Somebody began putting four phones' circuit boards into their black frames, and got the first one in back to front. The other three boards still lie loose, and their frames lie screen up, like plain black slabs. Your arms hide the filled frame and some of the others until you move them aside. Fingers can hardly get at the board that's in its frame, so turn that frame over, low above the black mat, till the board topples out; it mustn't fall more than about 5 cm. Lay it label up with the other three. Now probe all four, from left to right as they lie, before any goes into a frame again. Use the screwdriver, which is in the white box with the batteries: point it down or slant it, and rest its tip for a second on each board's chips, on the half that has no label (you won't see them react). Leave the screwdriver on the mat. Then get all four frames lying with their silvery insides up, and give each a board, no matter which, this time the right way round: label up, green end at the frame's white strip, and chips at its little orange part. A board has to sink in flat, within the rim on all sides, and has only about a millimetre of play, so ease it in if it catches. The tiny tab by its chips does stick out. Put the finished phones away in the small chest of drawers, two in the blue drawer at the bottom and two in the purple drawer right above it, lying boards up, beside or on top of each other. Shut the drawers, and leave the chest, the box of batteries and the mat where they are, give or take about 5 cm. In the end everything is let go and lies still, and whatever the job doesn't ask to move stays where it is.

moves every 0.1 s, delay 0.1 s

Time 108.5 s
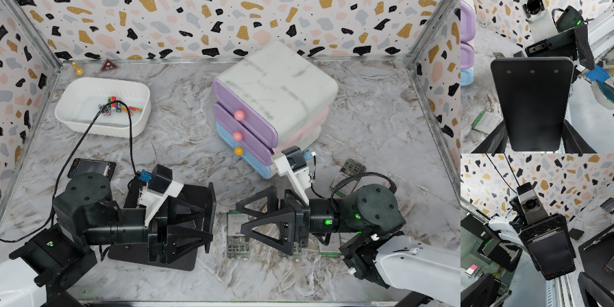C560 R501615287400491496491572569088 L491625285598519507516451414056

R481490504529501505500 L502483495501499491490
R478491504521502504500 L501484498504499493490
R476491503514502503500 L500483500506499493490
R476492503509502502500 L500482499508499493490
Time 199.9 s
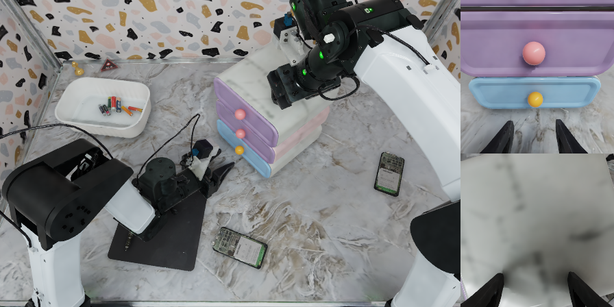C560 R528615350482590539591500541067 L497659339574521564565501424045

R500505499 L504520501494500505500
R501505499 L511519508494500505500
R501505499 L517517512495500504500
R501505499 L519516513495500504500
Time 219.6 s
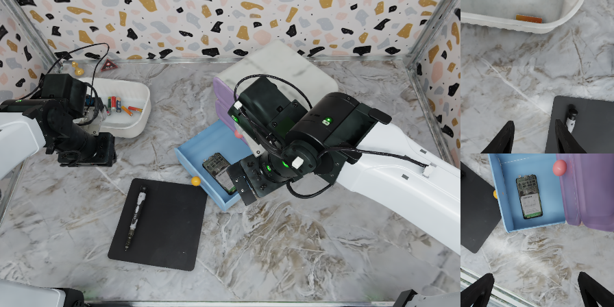C560 R517620306485594529589500546088 L425650333500597525600500498044

R578484470499526498500
R580491479500527499500
R578503494501527500500
R574512504503526501500
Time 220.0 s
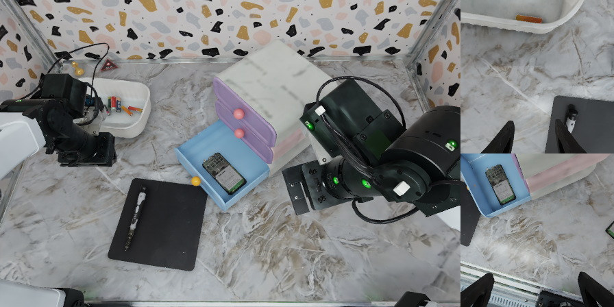C560 R540614300491594534598502521088 L425650333500597525600500498044

R571524516504523501500
R565530526506520501500
R559536535507516501500
R555539541508513500500
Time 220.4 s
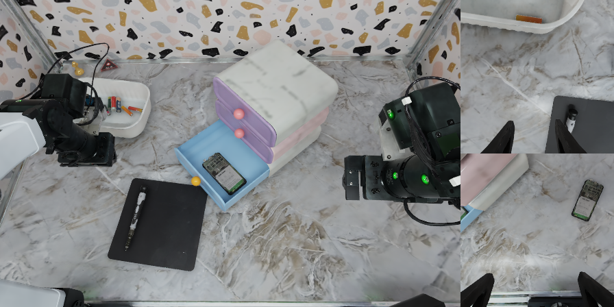C560 R563622305501593536600502492088 L425650333500597525600500498044

R551543545508511499500
R549546549508511499500
R545550549507510499500
R544552549507510499500
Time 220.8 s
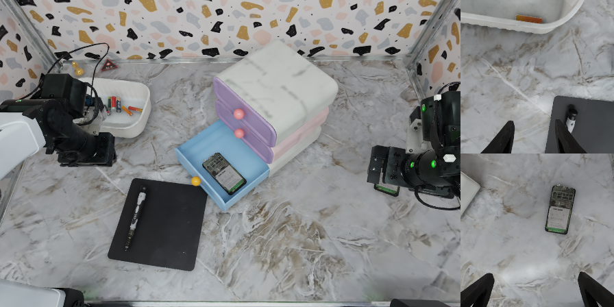C560 R584640318510593536596500472088 L425650333500597525600500498044

R538551545505509499500
R535551540504509499500
R525545530503507500500
R519540520502505500500
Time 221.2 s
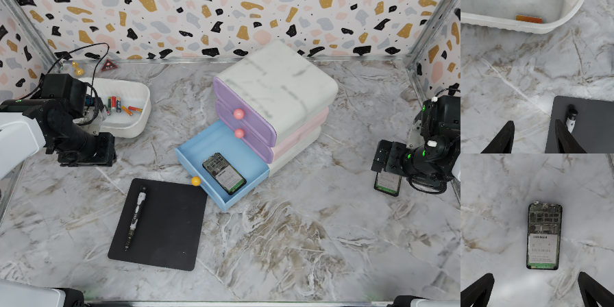C560 R595658330514593534592500462088 L425650333500597525600500498044

R509532509502503500500
R504528502501502500500
R500524496500501501500
R499522494498501501500
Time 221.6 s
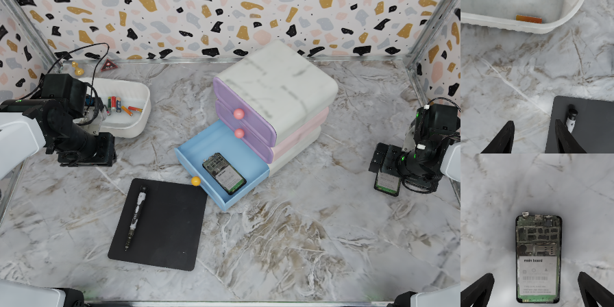C560 R597667332515593534592500460088 L425650333500597525600500498044

R499518492
R498514491497501501500
R498511491
R498508493
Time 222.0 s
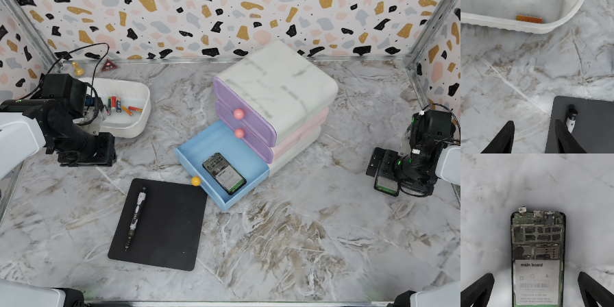C560 R597670331514593533592500460088 L425650333500597525600500498044

R498507493
R498507493
R498507493
R498507493
R499506493
R499504496
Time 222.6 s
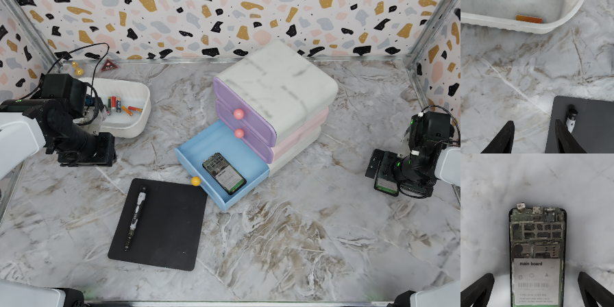C560 R597671330514594531592500460088 L425650333500597525600500498044

R500502498
hold
hold
hold
R500500500500500500460
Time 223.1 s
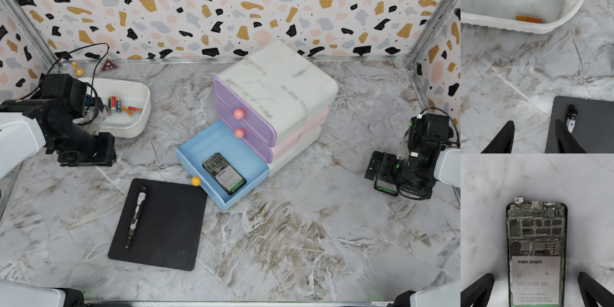C560 R597671329514594531591500459088 L425650333500597525600500498044

R500500500500500500460
R500500500500500500478
R500500500500500500492
R500500500500500500492
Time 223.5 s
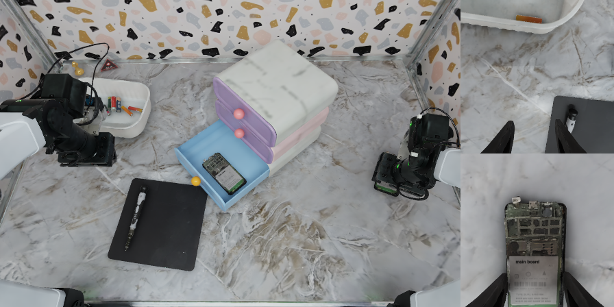C560 R597671329514594531591499459057 L425650333500597525600500498044

R500500500500500500492
R500499500
R500498500
R500493498
R499488497499500501490
R494480492497499501490
R490471488495497501490
R476463487497493501490
R466460489500489500490
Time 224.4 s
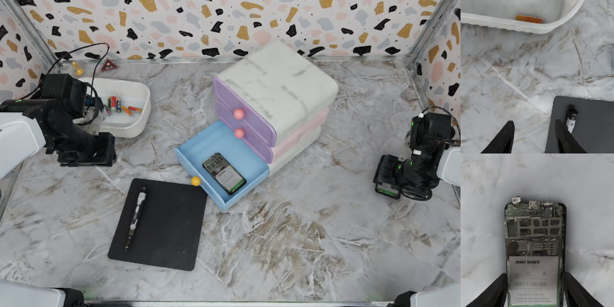C560 R596668326513596526592498460057 L425650333500597525600500498044

R449463483501483500490
R440468474501481499490
R437475460499480499490
R439480450497481499490
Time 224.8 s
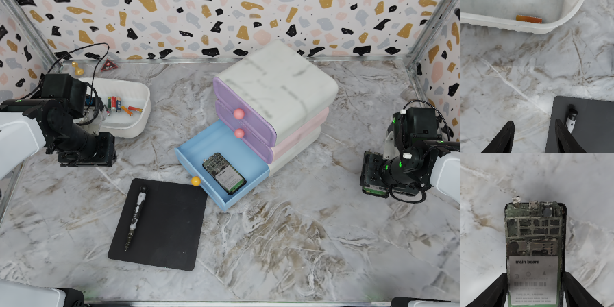C560 R580659322508595530597499477057 L425650333500597525600500498044

R444480447498482498490
R447480448499483497490
R447479451500484497490
R448479455501485497490
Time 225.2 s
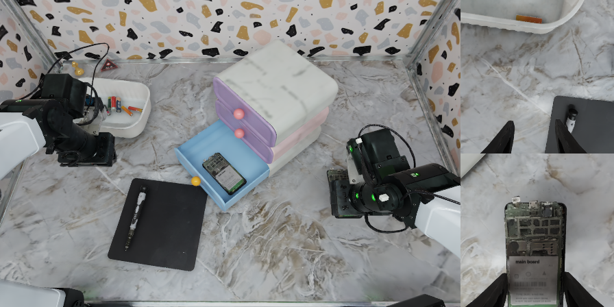C560 R555652304498595531600500506057 L425650333500597525600500498044

R443479463502484499490
R438476473504484500490
R430472490505483503490
R425473502505482503490
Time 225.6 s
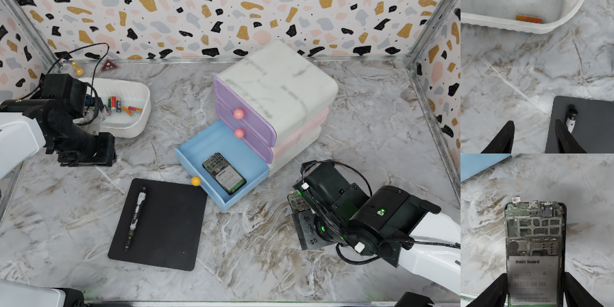C560 R536649293492595529596500528057 L425650333500597525600500498044

R428479518504481502490
R430481529504480503490
R437484544504480503490
R442486551503480502490
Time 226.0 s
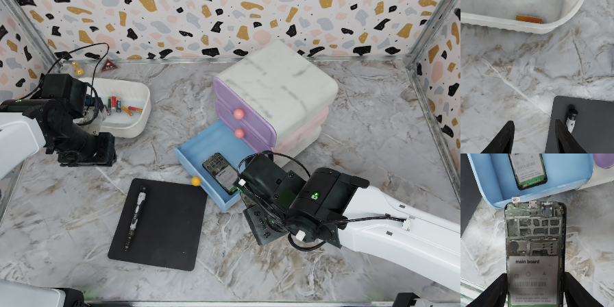C560 R512645299486595526588500547057 L425650333500597525600500498044

R449488559503481502490
R455490562503482502490
R467494556504485502490
R475498550505487503490
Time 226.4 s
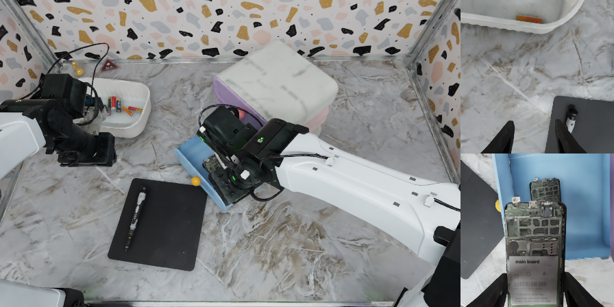C560 R498645317481595526582501557057 L425650333500597525600500498044

R488505535505490502490
R493508528506492503490
R496513520506494504490
R496518515505495504490
